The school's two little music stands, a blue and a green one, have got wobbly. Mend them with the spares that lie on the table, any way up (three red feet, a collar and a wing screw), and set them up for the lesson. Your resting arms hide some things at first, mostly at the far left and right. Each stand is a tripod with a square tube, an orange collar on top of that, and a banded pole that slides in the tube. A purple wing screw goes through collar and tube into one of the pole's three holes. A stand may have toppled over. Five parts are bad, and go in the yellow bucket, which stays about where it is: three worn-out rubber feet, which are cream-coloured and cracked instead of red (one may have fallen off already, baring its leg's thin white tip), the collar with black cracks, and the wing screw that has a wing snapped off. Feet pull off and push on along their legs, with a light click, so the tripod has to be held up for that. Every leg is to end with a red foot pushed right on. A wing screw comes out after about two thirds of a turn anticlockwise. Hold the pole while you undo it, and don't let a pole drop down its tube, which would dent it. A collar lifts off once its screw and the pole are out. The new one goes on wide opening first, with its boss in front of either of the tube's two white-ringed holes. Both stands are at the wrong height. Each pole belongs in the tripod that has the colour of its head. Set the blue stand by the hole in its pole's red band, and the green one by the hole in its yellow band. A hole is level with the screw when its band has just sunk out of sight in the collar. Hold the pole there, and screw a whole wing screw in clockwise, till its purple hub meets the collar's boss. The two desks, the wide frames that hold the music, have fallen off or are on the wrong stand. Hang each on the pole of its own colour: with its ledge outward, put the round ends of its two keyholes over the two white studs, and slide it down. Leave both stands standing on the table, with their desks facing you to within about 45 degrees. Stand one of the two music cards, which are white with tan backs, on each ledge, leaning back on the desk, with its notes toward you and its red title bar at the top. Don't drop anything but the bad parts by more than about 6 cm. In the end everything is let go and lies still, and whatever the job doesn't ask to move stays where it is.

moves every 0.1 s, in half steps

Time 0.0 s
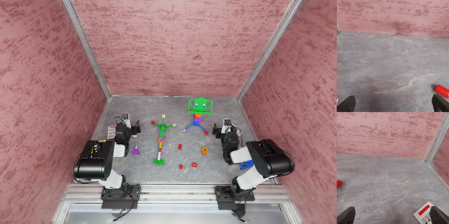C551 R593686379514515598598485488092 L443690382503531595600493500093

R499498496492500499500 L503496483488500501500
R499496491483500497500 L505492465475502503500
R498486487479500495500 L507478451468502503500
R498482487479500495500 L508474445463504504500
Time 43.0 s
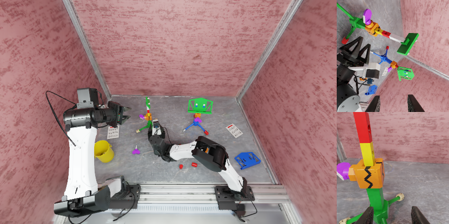C551 R481684374481508598598503519048 L457629352553559561518422561034

R467506509514504502500 L470522499508494521500
R472514505512504499500 L472518498509494520500
R477514502509504499500 L472518502508494519500
R480510502509504499500 L472520505504494517500
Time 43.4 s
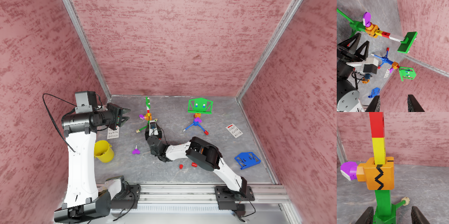C551 R476686376481504598598501519048 L457628349551558563522420556034

R481508501507504500500 L473522507504492517500
R484508502507502500500 L473522507503492515500
R484512499506502498500 L475520506503492515500
R484514499506502498500 L473518507503492515500
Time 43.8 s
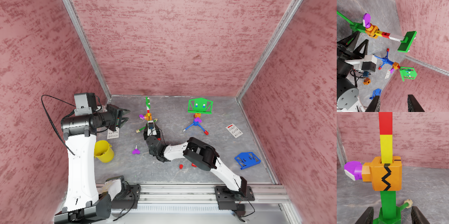C551 R474687377481501598598501519048 L456628348550557564523419554034

R487512499 L473520510503492515500
R490508497 L474522511500492514500
R494504495 L475522513499492513500
R497502495 L475522513498492511500
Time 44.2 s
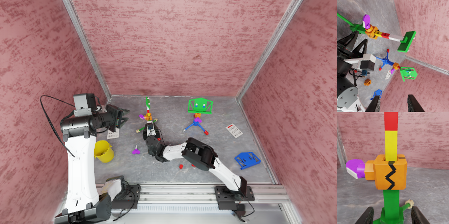C551 R473688377481500598598500519048 L456628348550557565524419553034

R497504495 L475522513498492511500
R497504495 L479518512498492511500
R497506495 L485512510500494507500
R498506497 L490506507
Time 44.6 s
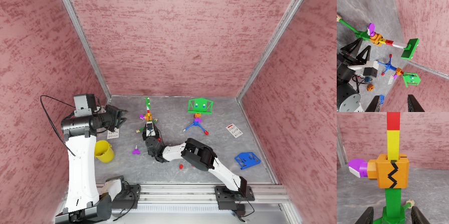C551 R473688377482500598598500518048 L453630349545560567526420554034

L498504504
hold
hold
hold
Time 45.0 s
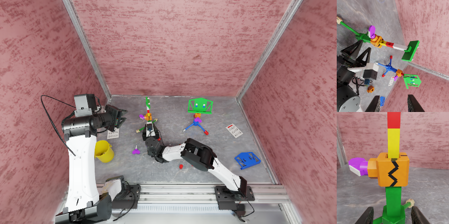C551 R473689377482499598598500518048 L453631350544560567527420554034

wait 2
R499502516
R498504528497500500500
R497506537
R498512531
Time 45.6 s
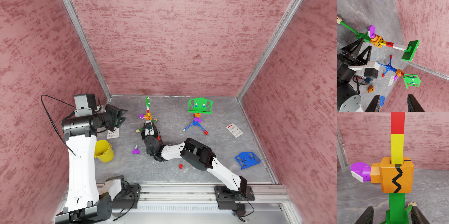C551 R471687378483499599599501517048 L453631350544560567527420554034

R501516533
R501518529497500495500
R497516527
R496512525
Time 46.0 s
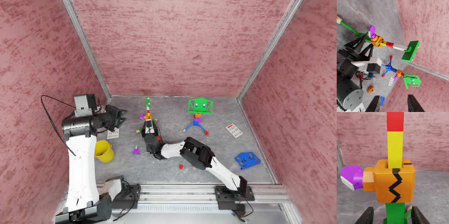C551 R471688382484499599599501516048 L453631350544560567526420554034

R496510525497496495500
R497510524497496495500
R499512520497496495500
R500514514
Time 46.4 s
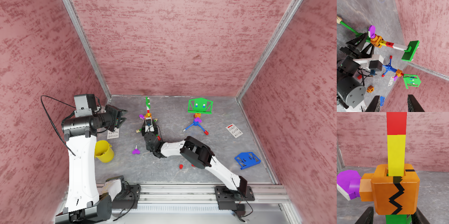C551 R471688384484499599599501516048 L453631350544560567526420554034

R501514509
R501514509
R501512509
R503512508
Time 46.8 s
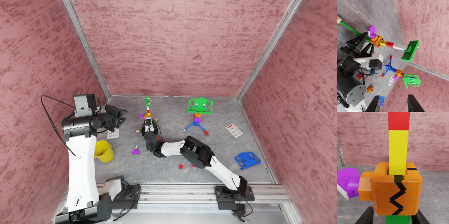C551 R471689385483500598598500517048 L453631350544560567526420554034

R502508506
R501506502
R499506498
hold
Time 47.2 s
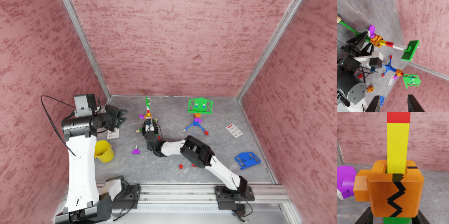C551 R471689386482501598598499518048 L453631350544560567526420554034

hold
hold
hold
R502498499500502503465
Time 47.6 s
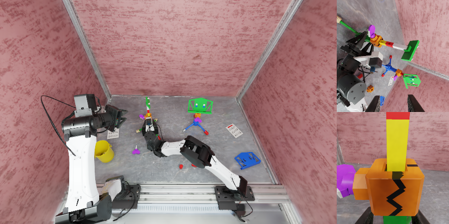C551 R471690386482501598598499518039 L453631350544560567526420554034

R502498499501502502465
R500498500501500502482
R497498500500498500493
R499498498500500500493
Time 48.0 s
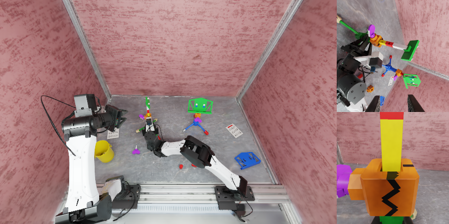C551 R471690386483501599599499517020 L453631350544560567526420554034

R498498497500500500493
hold
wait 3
R498480501499498498486 L502516496510506510500
R497460500 L505530494521512522500
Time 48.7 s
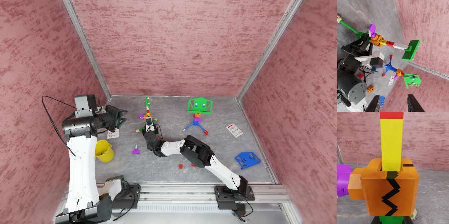C551 R471690386483501599599499517020 L453633349544560567527420553034

R497448495490488497490 L507538493529518534500
R493436490482476498490 L509532499538520539500
R496432483475466503490 L505530504540520543505
R499426478470462514490 L502534503540520543505
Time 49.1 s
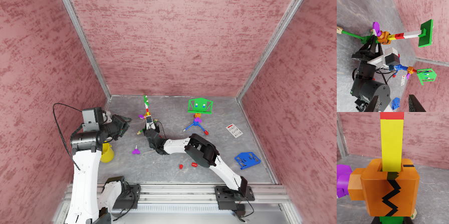C551 R472689385474512596596495527020 L457642345544557569544419539037

R500424476470462524490 L502532503540520543500
R499422474469460529490 L502532503540520543500
R493420473469460532490 L504532502540520543500
R489420471467458533490 L504532502540518543500
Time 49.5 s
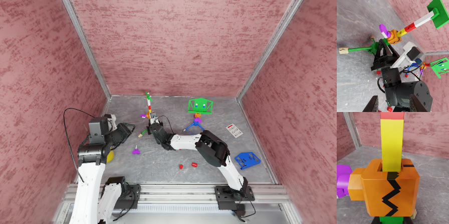C551 R474686384460527588591505540020 L459650342543554572561424521039

R485422469467458533490 L504532502538518544500
R482424464467456533490 L504532502540518543500
R477426460468456535490 L504530502540518543506
R474426457465454534490 L504534502540518543506
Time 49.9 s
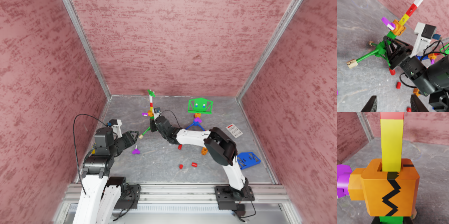C551 R476684383446537575584520551020 L462659339544550575575433501043

R473428455465452534490 L506534501540518543505
R473428455469454532490 L504528502538516539500
R473430455476462529490 L499514506532510531500
R473428455480464527490 L497506507527508528500
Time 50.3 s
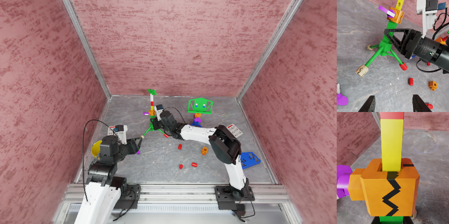C551 R476683382433542561574534557020 L464666336544547576583446485046

R470428455480466524490 L497504507525508524500
R473426458482468523490 L501506504523508523500
R475426461486472522490 L501508504521506519500
R477424465488474521490 L501504504519506516500
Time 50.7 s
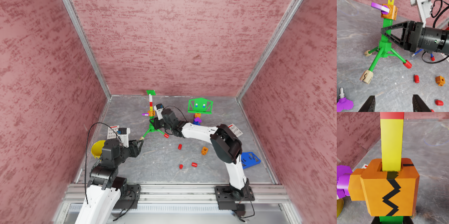C551 R474683380427545551568543560020 L465670335545545577586454477046

R480424468492480520490 L496496508516502513500
R482420471489474522490 L495488511514500510500
R484416474484470526490 L494486512510498507500
R485412479480466527490 L495486511509498506500
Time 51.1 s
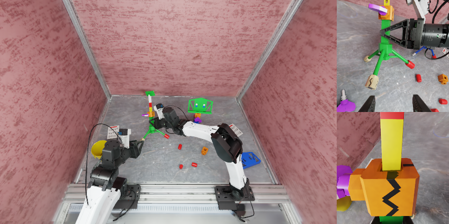C551 R474683378422548540562551560020 L465670335545545577587457474046

R481406484481464528490 L494488509509496506500
R480404489491472529490 L494486509508496504500
R478402496502480528490 L494488509508498504500
R476398497511486526490 L495490506507498503500
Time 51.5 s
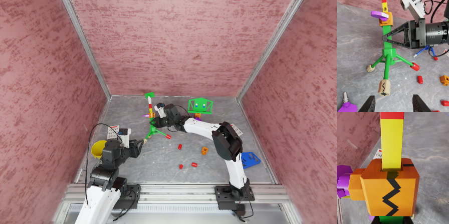C551 R475684376418551526556560557020 L465670336544543579588460473046

R474398498516488526490 L498492504
R473396504518492526490 L500496503
R476396507518492526490
R477398509518494526490
